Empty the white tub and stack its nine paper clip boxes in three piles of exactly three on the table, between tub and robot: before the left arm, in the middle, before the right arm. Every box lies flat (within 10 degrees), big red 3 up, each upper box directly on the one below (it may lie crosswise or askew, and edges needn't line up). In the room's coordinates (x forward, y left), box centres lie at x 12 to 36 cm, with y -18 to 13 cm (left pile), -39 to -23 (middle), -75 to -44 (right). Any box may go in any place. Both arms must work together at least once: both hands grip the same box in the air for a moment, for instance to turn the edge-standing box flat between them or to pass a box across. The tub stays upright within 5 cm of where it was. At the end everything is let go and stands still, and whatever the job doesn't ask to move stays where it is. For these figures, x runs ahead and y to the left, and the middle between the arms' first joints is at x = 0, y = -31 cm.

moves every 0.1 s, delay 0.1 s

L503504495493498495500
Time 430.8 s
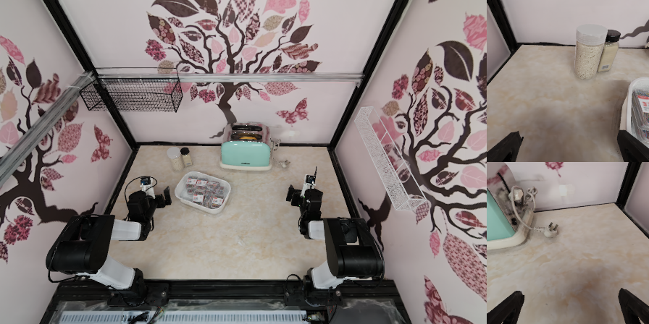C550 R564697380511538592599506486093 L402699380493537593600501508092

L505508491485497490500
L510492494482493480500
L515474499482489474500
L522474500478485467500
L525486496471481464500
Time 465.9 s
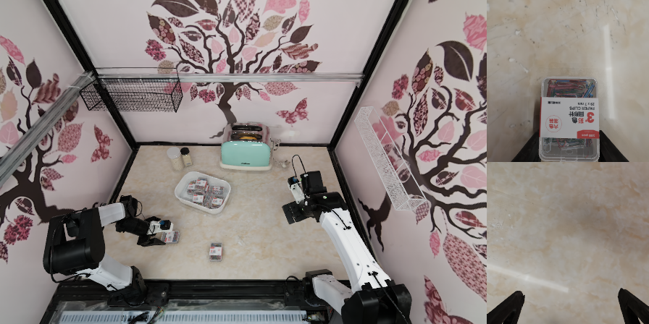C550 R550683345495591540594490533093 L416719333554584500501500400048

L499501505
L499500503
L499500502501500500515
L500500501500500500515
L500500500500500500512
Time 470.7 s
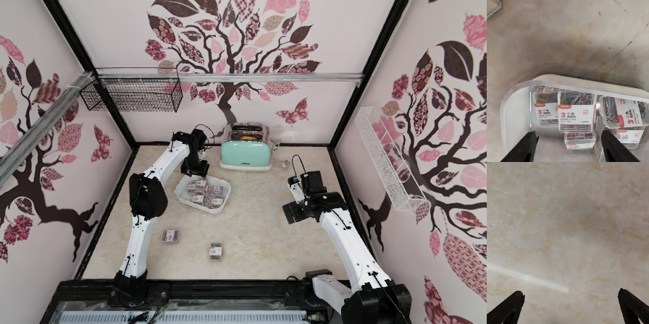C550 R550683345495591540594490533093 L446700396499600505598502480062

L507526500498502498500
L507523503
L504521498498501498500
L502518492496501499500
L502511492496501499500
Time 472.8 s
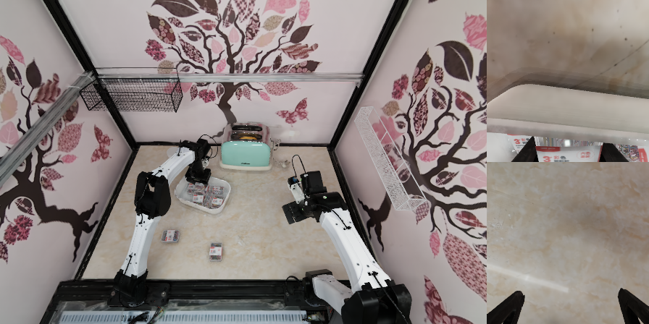C550 R550683345495591540594490533093 L447713394499600499598501478048

L495454487497501501490
L496444491500503500490
L493449485502516500490
L489452481503527499490
L481468466505540500490
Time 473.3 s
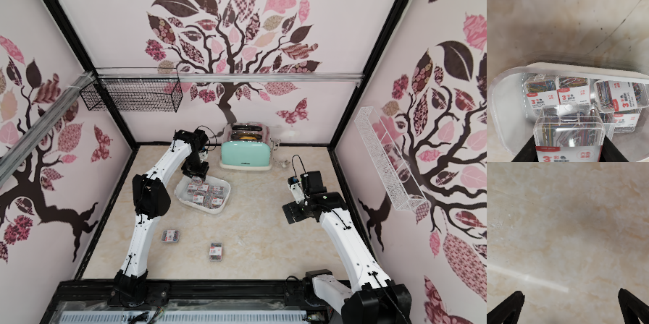C550 R550683345495591540594490533093 L446697390499600498596500471048

L477473462510547499490
L468481447510554498490
L465485443511558496490
L463498438510561497490
L464508437508562498490
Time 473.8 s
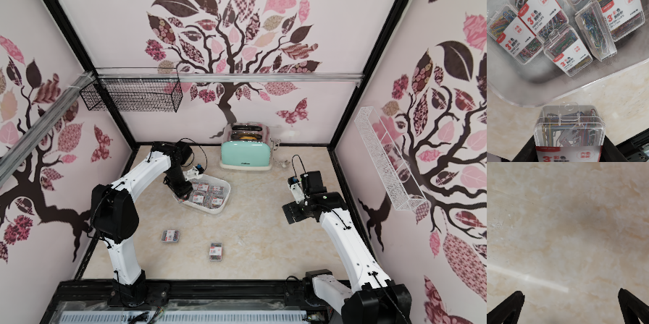C550 R550683345495591540594490533093 L433691362498600495563497423048

L469516445508559498490
L472519452507555498490
L479516465506538498490
L485512474504523499490
L493506491504512499490
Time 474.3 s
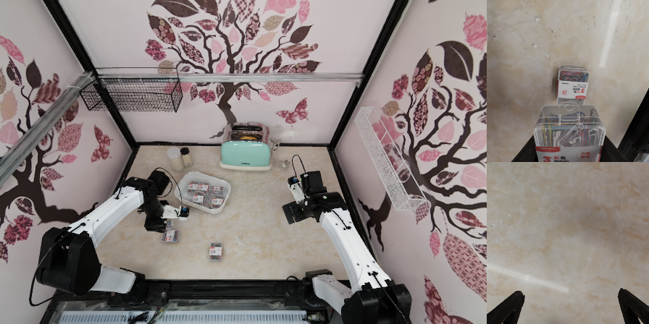C550 R550683345495591540594490533093 L419697335499600496507496400048

L497503501504506499490
L499500507504502499490
L500499507504501500490
L500499505503500500490
L499499505
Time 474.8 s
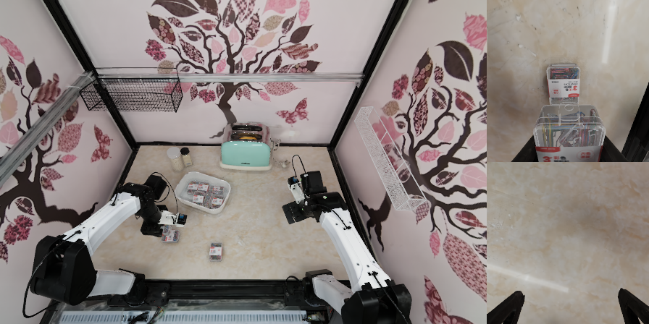C550 R550683345495591540594490533093 L418698333499600497499497400048

L499499504
L499499503
L499500502
hold
hold
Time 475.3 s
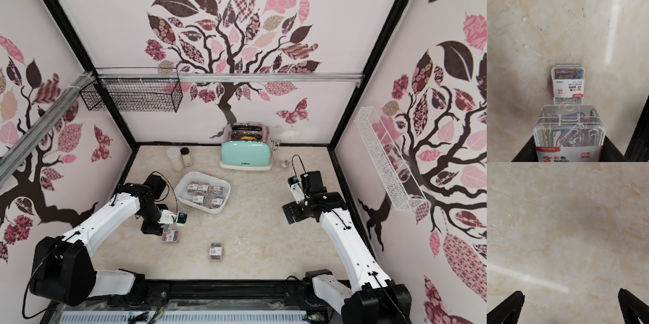C550 R550683345495591540594490533093 L418698334500600499499499400048

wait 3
L502500499
L504500499500498500490
L509506502501498499490
L512513506503498499490
L512523506503499499490
L511530507503499499490
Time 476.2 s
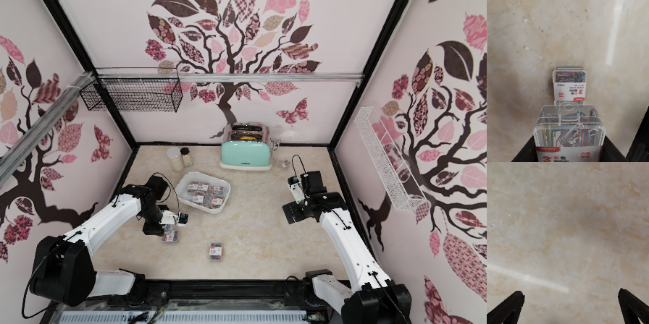C550 R550683345495591540594490533093 L420700334499600501500501400048

L507531507
L506529508
L504522504500499500490
L502518498498500500490
L502512497
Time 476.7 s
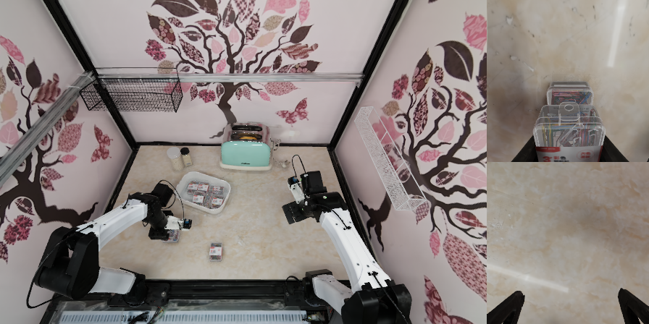C550 R550683345495591540594490533093 L420711334499600501500501400048

L502507498
L503504500
L503503501
L503503500
L503503499
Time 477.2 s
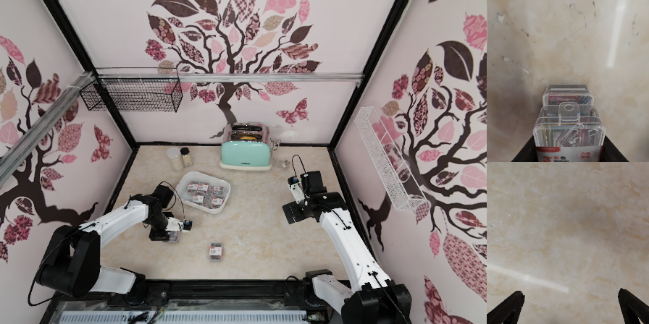C550 R550683345495591540594490533093 L420713334499600500500500400048

L503502499
L502501500
L501500500500499500515
L501500500500499500515
L501499500500499500513
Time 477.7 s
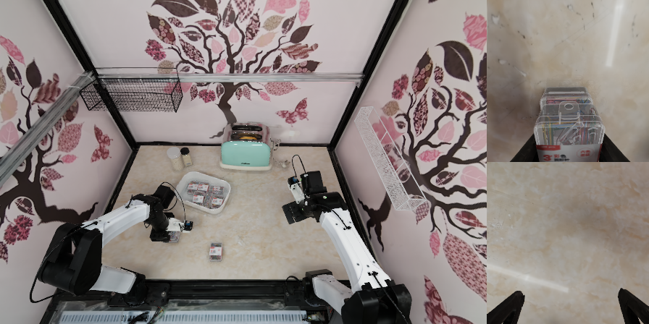C550 R550683345495591540594490533093 L421713333499600499500499400055

hold
hold
hold
L498491495497500500500
L497482489495501501500
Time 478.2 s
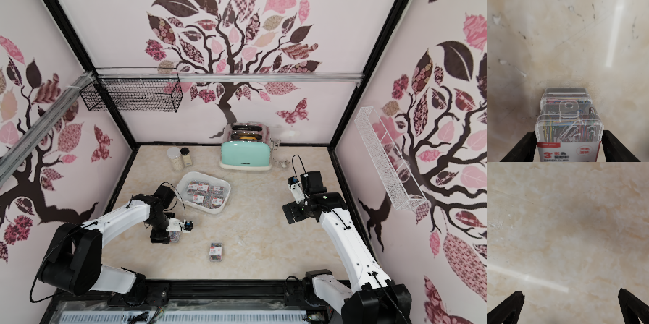C550 R550683345495591540594490533093 L421713333499600499501499400062

L497469489495500501500
L498459491496499501500
L505460504501488500500
L513467514504477500500
L524477525505465499500
